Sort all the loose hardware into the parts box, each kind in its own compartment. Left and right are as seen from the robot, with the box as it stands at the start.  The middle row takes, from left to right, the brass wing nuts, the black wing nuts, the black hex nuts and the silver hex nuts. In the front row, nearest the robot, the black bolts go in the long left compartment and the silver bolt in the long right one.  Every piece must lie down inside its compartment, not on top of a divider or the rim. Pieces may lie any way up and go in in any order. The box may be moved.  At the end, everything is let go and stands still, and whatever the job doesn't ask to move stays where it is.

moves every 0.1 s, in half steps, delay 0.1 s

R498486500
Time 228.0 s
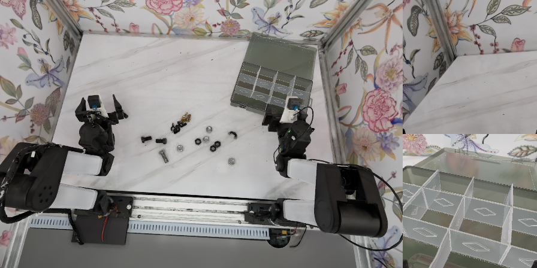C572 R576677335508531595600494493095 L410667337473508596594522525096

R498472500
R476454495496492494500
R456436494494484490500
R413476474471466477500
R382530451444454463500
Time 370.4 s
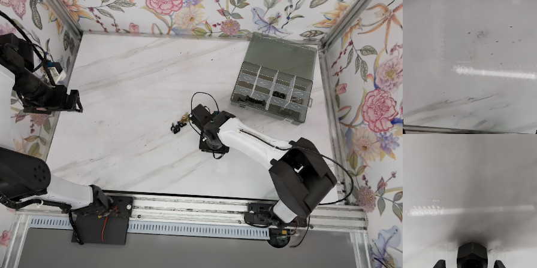C572 R513696298499600501599501489038 L394653316501600499600499506096

R504518500
R504510500
hold
hold
hold
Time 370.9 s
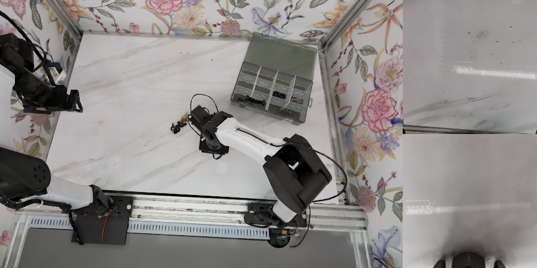C572 R514698297501600499599499489038 L394653316501600499600499506096

hold
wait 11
R498498502500500502462
R498498502500500502462
R498498502500500502478
R498498500500500502478
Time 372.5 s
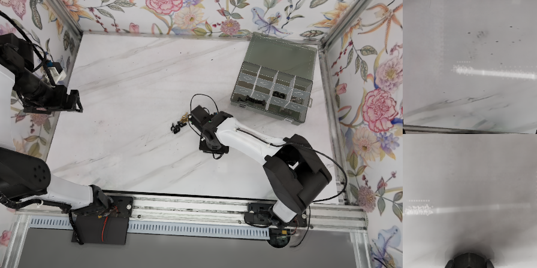C572 R513698297501600499599499489022 L394653316501600499600499506096

R498498500500500502478
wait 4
R498488498
R500478500
R515434511
R529392525500502502490
R566372549498506502490
R599378562496506500490
R629426562488500497490
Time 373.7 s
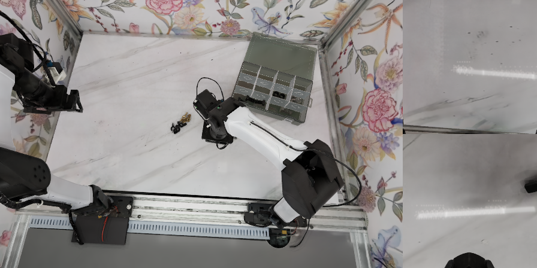C572 R519680309495600505599506484023 L394653316501600499600499506096

R639468558482490497490
R637496558480490499490
R629510568480492501490
R621518573480496501490
R618518575482496503490
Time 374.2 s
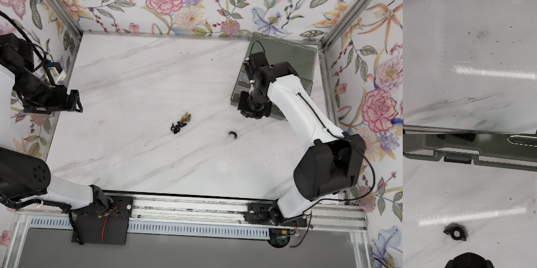C572 R548674327496600501597505477023 L394653316501600499600499506096

R615514571482498505490
R615512569480500507490
R609512565480502507490
R603516561480504509490
R578522552486502507490
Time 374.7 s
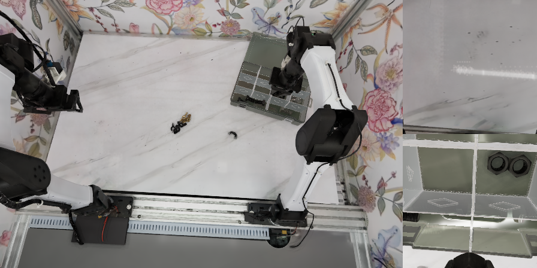C572 R574673348494600500595506470023 L394653316501600499600499506096

R556528545492502506490
R523552523494498506490
R503572514496498504490
R490594496494496504490
R488598497496496504490
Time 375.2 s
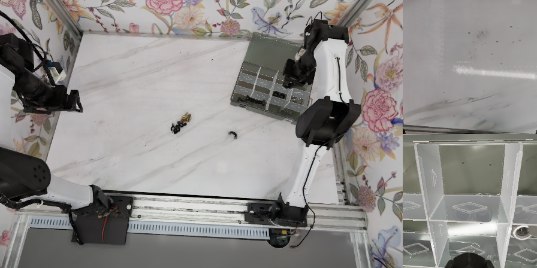C572 R583682354492600497594506467023 L394653316501600499600499506096

R488568499500496504490
R488536505506498502490
R490512506506498502490
R488504499
R490496498
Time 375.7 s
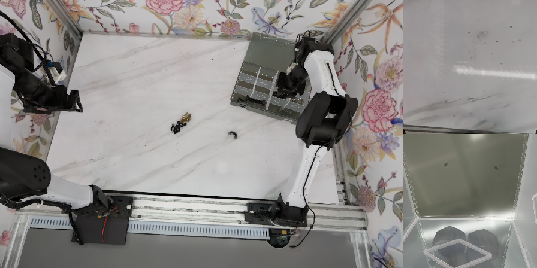C572 R583694353492600495594506467023 L394653316501600499600499506096

R488494497
R490492496
R490492494
R490492494
R488492495
R490492496
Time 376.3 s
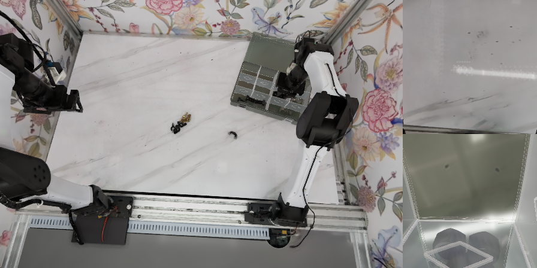C572 R582694353492600496594507467023 L394653316501600499600499506096

R492494498
R498498498
hold
hold
hold
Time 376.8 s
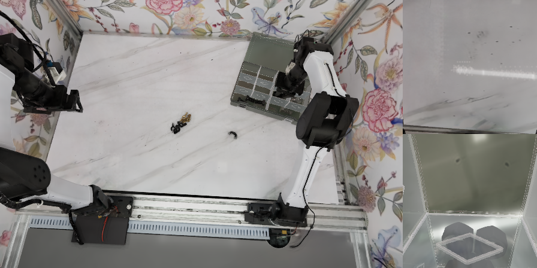C572 R581693353491600496594507468023 L394653316501600499600499506096

hold
hold
R502500500498500500514
R502500500500500500505
hold
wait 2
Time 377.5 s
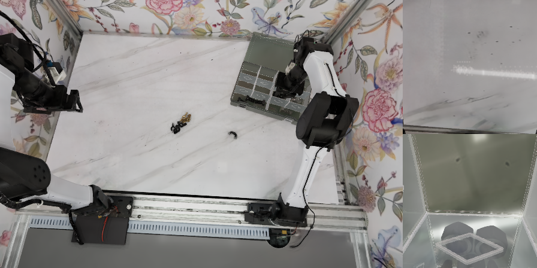C572 R581693353491600496594507468028 L394653316501600499600499506096

hold
hold
R500490500
R500478500
R502438502
R504400506
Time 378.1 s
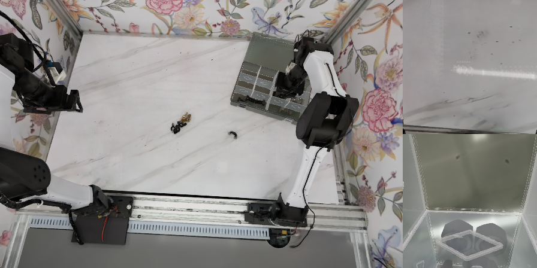C572 R581691353491599496594507468028 L394653316501600499600499506096

R498394498500494500500
R487418479492488500500
R460478450488464499500
R437514441494440494500
R402528418498418492500
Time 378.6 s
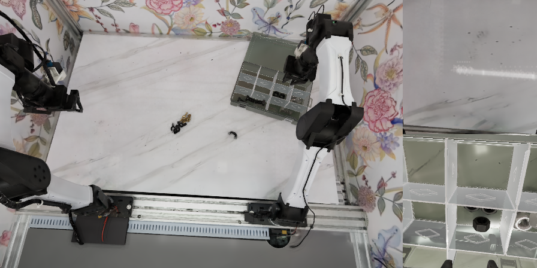C572 R578674350491600497598508480028 L394653316501600499600499506096

R386506421512406489500
R381490427522402491500
R385490429522402491500
R387510427520404491500
R386528425516408491500
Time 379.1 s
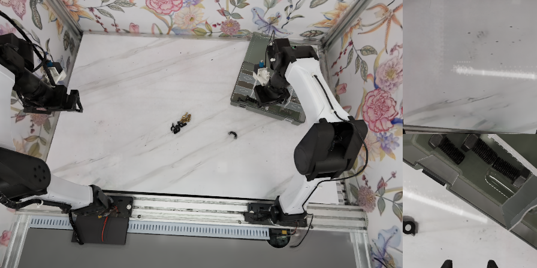C572 R552673328496600497591505542028 L394653316501600499600499506096

R403544436512422493500
R420552450510436496500
R449548472510458496500
R467544481508472496500
R482528493506484496500
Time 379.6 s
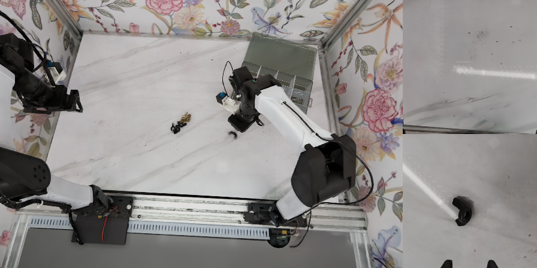C572 R536681314499600498566503575028 L394653316501600499600499506096

R492520498504490498500
R494512500504494498500
R498510500
R500508502
R500508502
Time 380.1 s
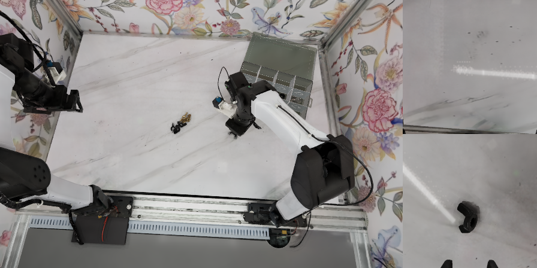C572 R535683314499600499563501577028 L394653316501600499600499506096

R500508502
R500506500
R500504500
hold
hold
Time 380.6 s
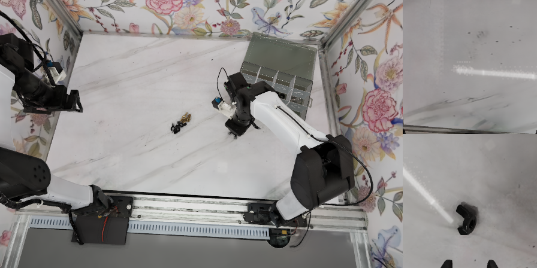C572 R535683314500600500563500578028 L394653316501600499600499506096

hold
R496520506502500502500
R493538512504500502500
R493556512
R493566512
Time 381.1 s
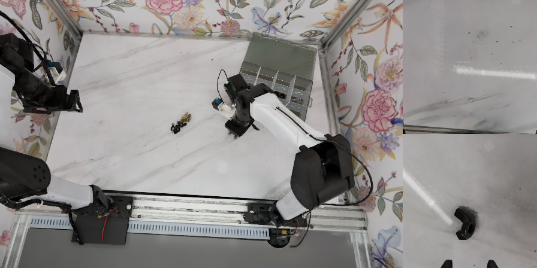C572 R535686314500600502563499578028 L394653316501600499600499506096

R496570508
R498568502496500500500
R500552500496500498500
R500540500496500498500
R500528500
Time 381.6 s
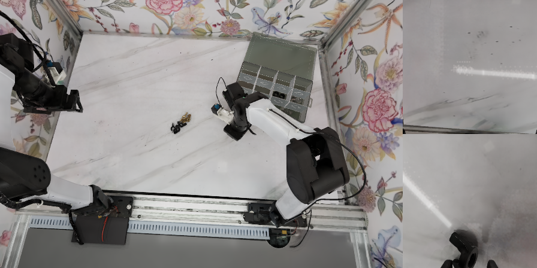C572 R535696314500600502563499578028 L394653316501600499600499506096

R500522498
R500518498
R500518496494500498500
R502516496
R500508498
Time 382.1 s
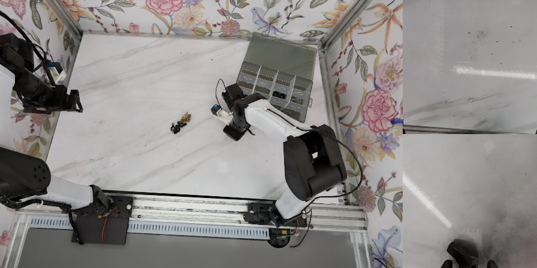C572 R535698314501600500563500578028 L394653316501600499600499506096

hold
hold
hold
R500498502500502500472
R500498502500502500472
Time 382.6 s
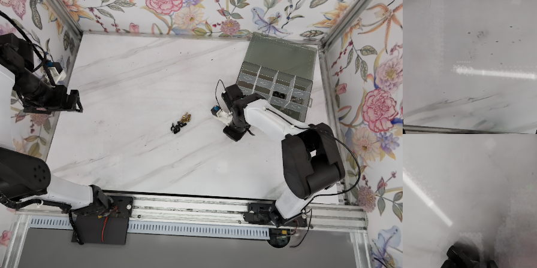C572 R535699314501600500563500578017 L394653316501600499600499506096

R498498502500500500483
R498498502500500500484
R498498502500500502484
hold
R498498504
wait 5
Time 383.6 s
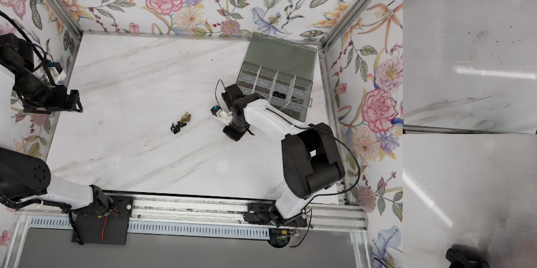C572 R535699314500600500563500578017 L394653316501600499600499506096

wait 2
R500488500
R500478502500502500490
R509438514500512500490
R521400523500522502490
R544380548498546504490
R565376565494566508490
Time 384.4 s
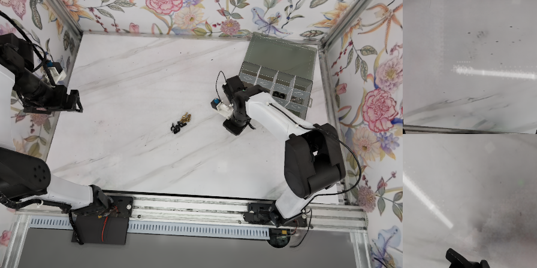C572 R535688321498600502568500573017 L394653316501600499600499506096

R581410570486592511490
R583458566477610513490
R583504562469614513490
R579518566469612515490
R574508577479604515490
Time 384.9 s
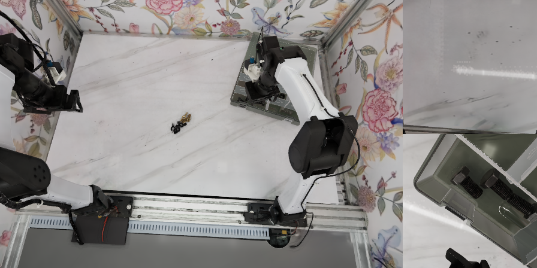C572 R553676342490600502598509519017 L394653316501600499600499506096

R570498583485598513490
R555494570490578510490
R543498556492560508490
R521510529494536506490
R509514520498520504490
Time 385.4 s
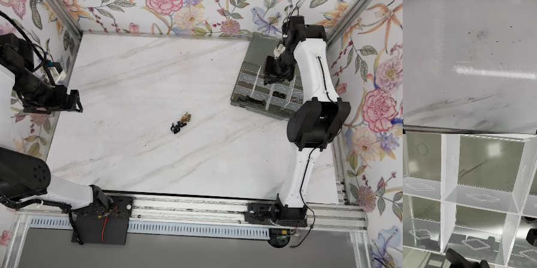C572 R566675360486599508595516473016 L394653316501600499600499506096

R496538510498510502490
R491558514502508500490
R486582511500506500490
R484590507498504500490
R484564509
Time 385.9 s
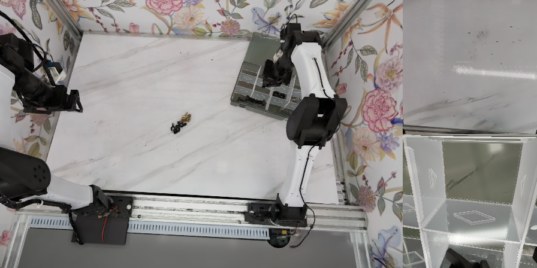C572 R565687360485599504594516470016 L394653316501600499600499506096

R486548509502502500490
R490534502
R492524500498504498490
R494520496
R494518494
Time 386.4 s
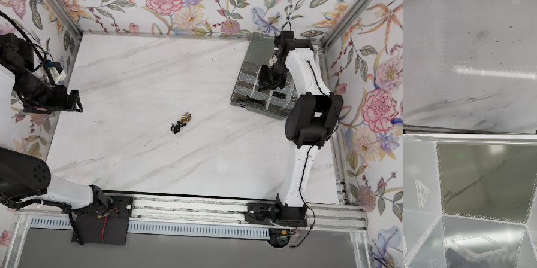C572 R563691361485599506594516470016 L394653316501600499600499506096

R496518494
R498518494
R498518494
R498518494
R498516494
R500514494
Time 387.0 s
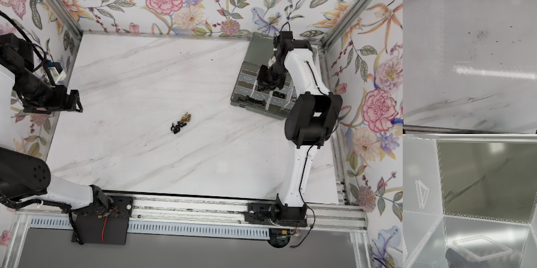C572 R562693360485599505594516469016 L394653316501600499600499506096

R502506496
hold
R502498502
R502496502
R502496502
R502496502
R500496502
R500496502
hold
R500496502
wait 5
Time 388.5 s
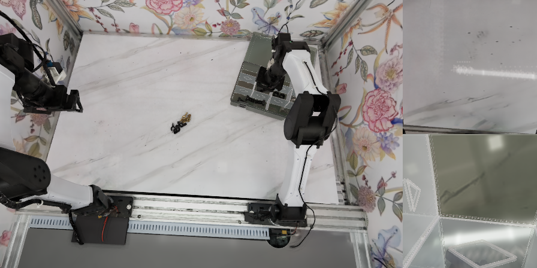C572 R562694360485599504594515468016 L394653316501600499600499506096

hold
hold
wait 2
R500500498500500502514
R500500498500500502508
R500500498500500500506
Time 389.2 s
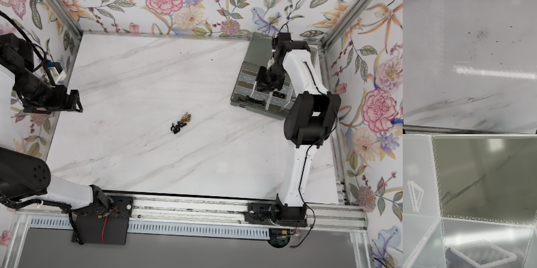C572 R562693360485599505594516468026 L394653316501600499600499506096

hold
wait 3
R504488498
R506476496
R510430494
R514386495
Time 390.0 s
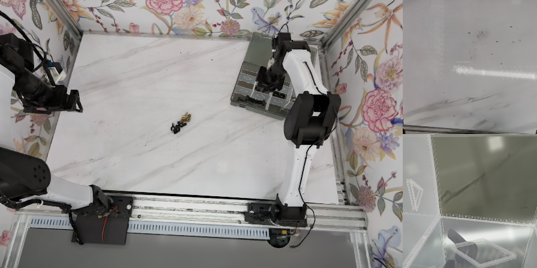C572 R562692359485599503594515468024 L394653316501600499600499506096

R508378494
R501398480
R462452460496504502500
R426478453498510504500
R385482441502512506506
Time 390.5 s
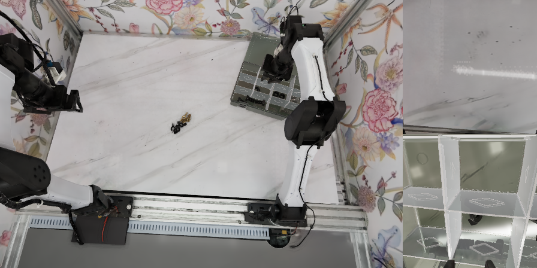C572 R561678356485599503593515466024 L394653316501600499600499506096

R349466445512510507506
R337458445518512509505
R341462443516514509500
R347468443515516511500
R349476443513518511500
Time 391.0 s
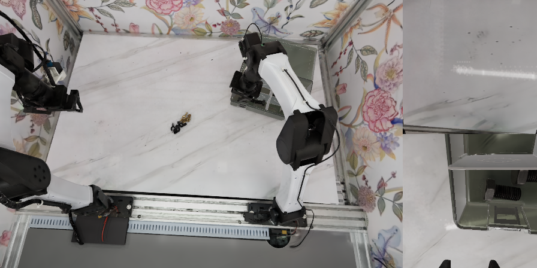C572 R529676340484599503592516465030 L394653316501600499600499506096

R347478441511518512500
R345476439511518512500
R343480441513516511500
R347486441513514511500
R370502452513512511500
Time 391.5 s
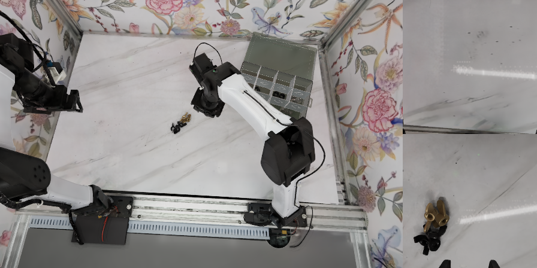C572 R496677323480598505591520464030 L394653316501600499600499506096

R390518463510510510500
R427530481508508506500
R454538492504508502500
R478538501502506498500
R490532500
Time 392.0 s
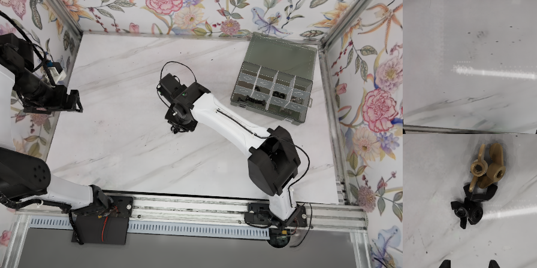C572 R481680316476597508590525463030 L394653316501600499600499506096

R494520504
R494514504
R494508504
R494508504
R494508504
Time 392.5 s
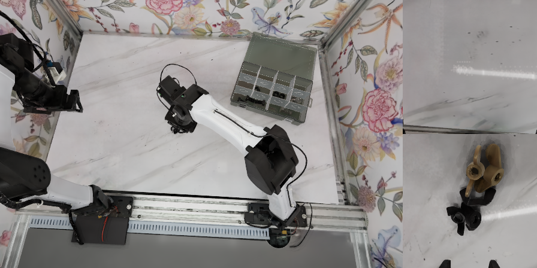C572 R481681316477597508589524462030 L394653316501600499600499506096

R496508504
R498508502
R500508502
R500504500
hold
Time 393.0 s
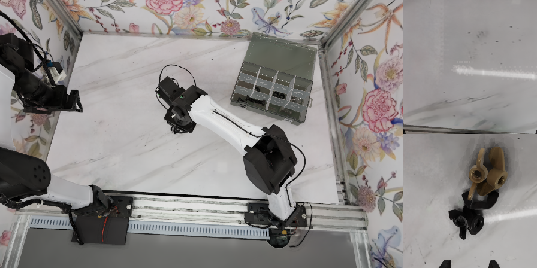C572 R480682316477597509589525462030 L394653316501600499600499506096

hold
hold
R506502494500492492483
R514504489499486482483
R503502484505468468490
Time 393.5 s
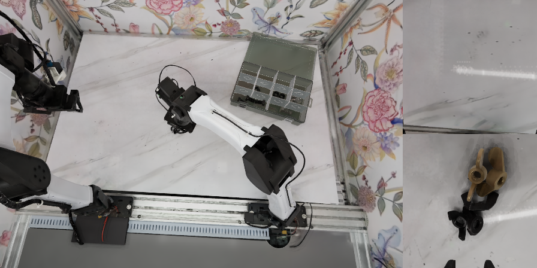C572 R481684316480598509590522463014 L394653316501600499600499506096

R489494482508452458500
R467502487514446459500
R463518490514446461500
R480534495509464472500
R492540502505480482500
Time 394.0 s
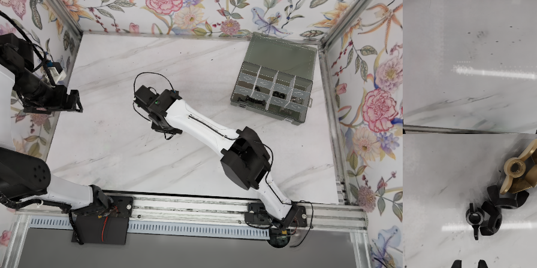C572 R471688313496599513600505492014 L394653316501600499600499506096

R506532506502490490500
R508522510502496496500
R508518510
R510520508
R508516508
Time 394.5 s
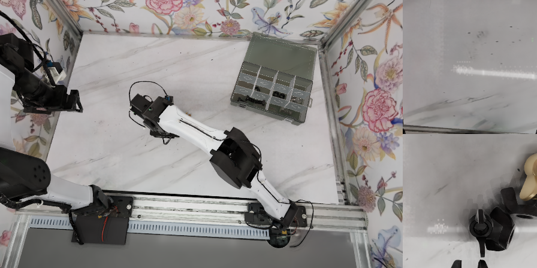C572 R471694312499599513600501495014 L394653316501600499600499506096

R508514508
R506510508500498498500
R506508510
R506504510
R506502508
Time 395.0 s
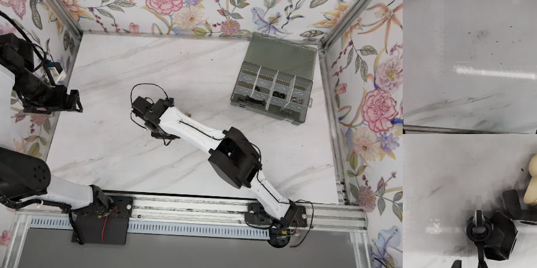C572 R472696312500599512600501495014 L394653316501600499600499506096

R508500508
R508500510
R508500508
R508500508
R506500504
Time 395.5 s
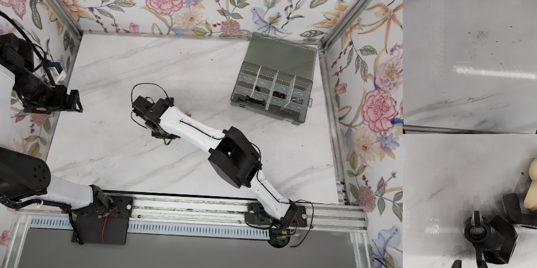C572 R472696313500599513600501496014 L394653316501600499600499506096

hold
hold
hold
hold
R500500498500500498486
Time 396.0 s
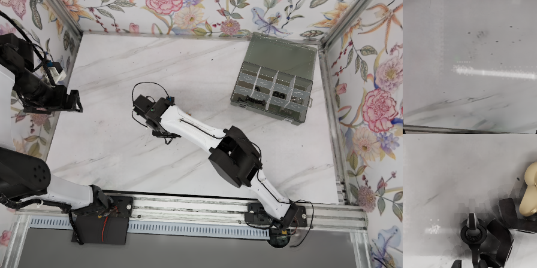C572 R472696314500599513600500496014 L394653316501600499600499506096

R500500498500500498486
hold
hold
hold
hold
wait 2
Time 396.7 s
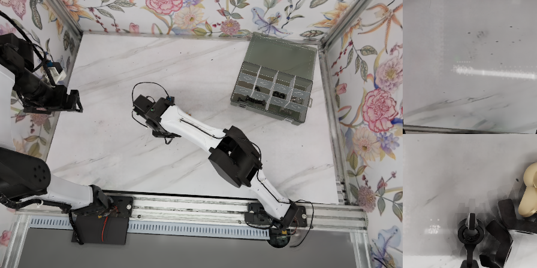C572 R472696314501599513600500496002 L394653316501600499600499506096

hold
hold
R500488500
R500478500
R502432498
R502390496
